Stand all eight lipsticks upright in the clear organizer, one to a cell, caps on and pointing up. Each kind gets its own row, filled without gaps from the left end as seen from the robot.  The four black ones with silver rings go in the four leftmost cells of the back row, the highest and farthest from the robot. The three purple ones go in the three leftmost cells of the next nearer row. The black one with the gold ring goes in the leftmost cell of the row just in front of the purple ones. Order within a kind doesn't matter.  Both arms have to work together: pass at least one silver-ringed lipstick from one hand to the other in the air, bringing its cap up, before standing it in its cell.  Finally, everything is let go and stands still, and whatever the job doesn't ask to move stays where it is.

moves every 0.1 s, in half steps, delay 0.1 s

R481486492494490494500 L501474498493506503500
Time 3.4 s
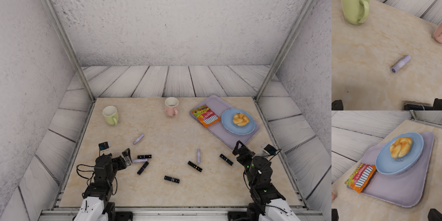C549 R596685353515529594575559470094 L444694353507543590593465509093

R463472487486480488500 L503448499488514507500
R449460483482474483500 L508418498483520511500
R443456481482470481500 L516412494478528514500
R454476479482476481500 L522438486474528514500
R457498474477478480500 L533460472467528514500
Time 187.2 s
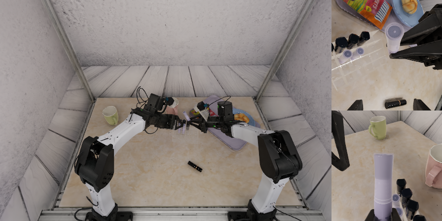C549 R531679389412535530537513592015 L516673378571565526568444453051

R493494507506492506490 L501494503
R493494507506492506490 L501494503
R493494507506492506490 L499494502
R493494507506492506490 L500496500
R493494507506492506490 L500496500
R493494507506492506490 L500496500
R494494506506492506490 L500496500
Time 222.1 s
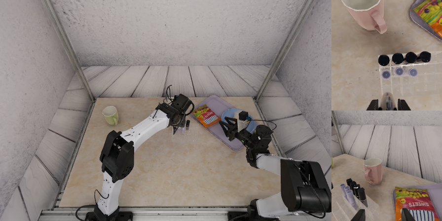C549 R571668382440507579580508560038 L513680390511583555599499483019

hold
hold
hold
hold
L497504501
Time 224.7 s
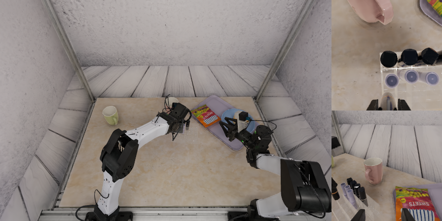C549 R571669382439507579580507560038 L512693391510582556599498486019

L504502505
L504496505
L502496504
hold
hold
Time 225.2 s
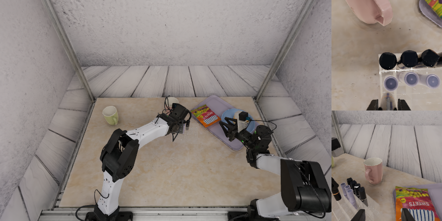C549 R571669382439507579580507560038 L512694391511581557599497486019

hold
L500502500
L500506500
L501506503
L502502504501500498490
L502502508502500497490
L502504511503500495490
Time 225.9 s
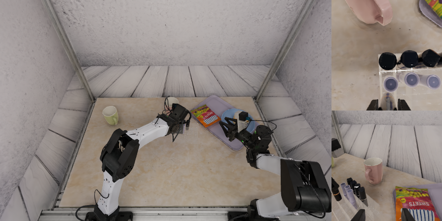C549 R571669382439507579580507560038 L512695392511581558599496486019

L501506510
L501504506
L502508504
L503514502499500502490
L504518501
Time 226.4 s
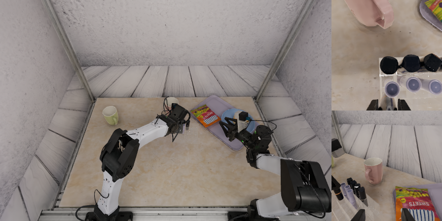C549 R571669382439507579580507560038 L512695393512580559599495487019

L503522502496502502490
L503516499
L503508499
hold
hold
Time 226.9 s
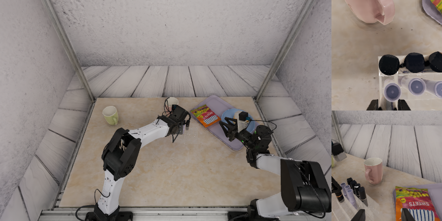C549 R571669382439507579580507560038 L512698393511581558599496487019

hold
L503508499
L503516502
L503526502
L503532502497500501490
L503530499497500501504
L503526499
L501516498499502502514
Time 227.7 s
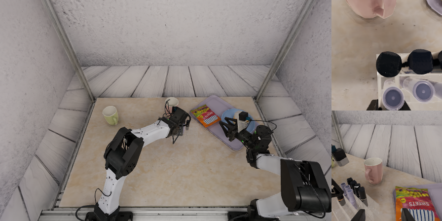C549 R571669382439507579580507560038 L513703393510581557599497487019

L503512499500502500508
L502496501
L502484501502500497500
L502458501506500494500
L503434499511502491500
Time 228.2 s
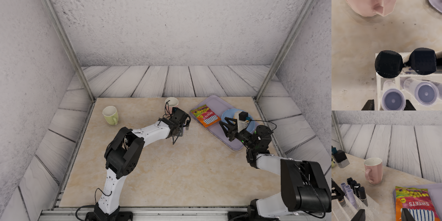C549 R571669382439507579580507560038 L513704393510581557599497487028

L501402498516502487500
L499374497521502483500
L482360505517494485508
L463368509511486491508
L436398517502480497519
L417422520497476501515
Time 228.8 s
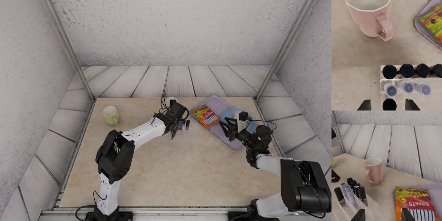C549 R571669382439507579580507560038 L511687395514576564599491489038

L405438516496476502508
L404448515496478502500
L406452515497480501500
L410452517501480498500
L440450511504486498500
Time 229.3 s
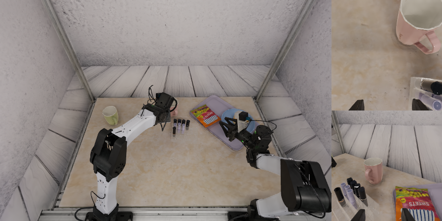C549 R571669382439507579580507560038 L492684400501580561600494505049

L443452510504486498500
L438456514504486498500
L425458520504482498500
L440458515504486498500
L442460515504486498500
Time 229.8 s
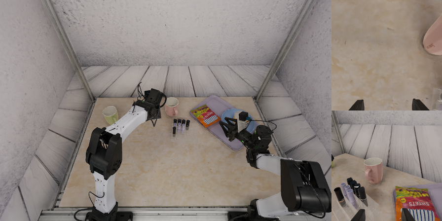C549 R571669382439507579580507560038 L478683404494581559599496517049

L451462513504490498500
L451466513503490499500
L451470513503490499500
L459470511503492499500
L471474507500494500500
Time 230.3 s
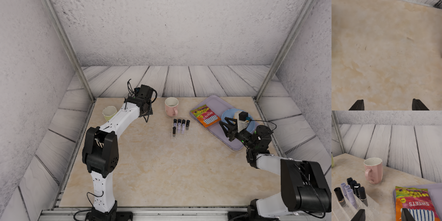C549 R571669382439507579580507560038 L467681407488581558597496525049

L479474506
L482478505
L482486505499498502500
L482490502
L485488504499500502500
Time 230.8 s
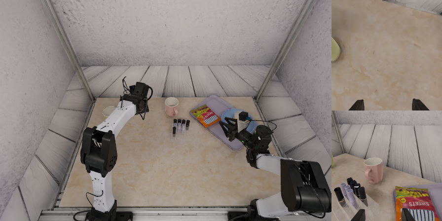C549 R571669382439507579580507560038 L463679409486580558596495529049

L485488504
L492488504
L498490503
L502490501
L502490501
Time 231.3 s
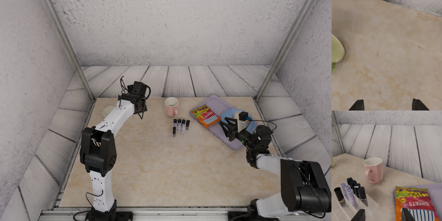C549 R571669382439507579580507560038 L460679409485580558595496531049

L502490501
L502490501
L502490501
L502490501
L502492501
L503496499
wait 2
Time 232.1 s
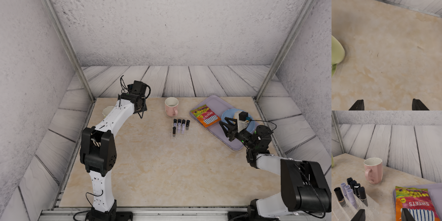C549 R571669382439507579580507560038 L460678409485580558595496530049

hold
hold
hold
hold
hold
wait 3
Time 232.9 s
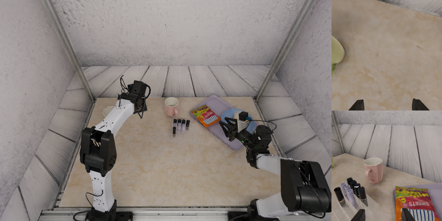C549 R571669382439507579580507560038 L461678409486581558596496529049

hold
hold
hold
hold
hold
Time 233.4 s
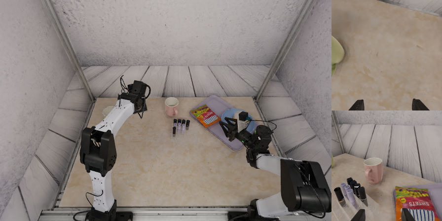C549 R571669382439507579580507560038 L461678409486581558596496529049

hold
hold
hold
hold
hold
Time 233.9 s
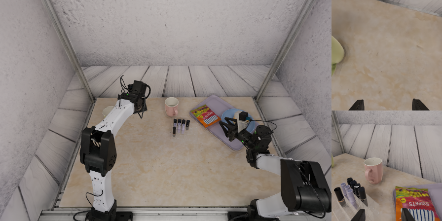C549 R571669382439507579580507560038 L461678409486581558596496529049

done
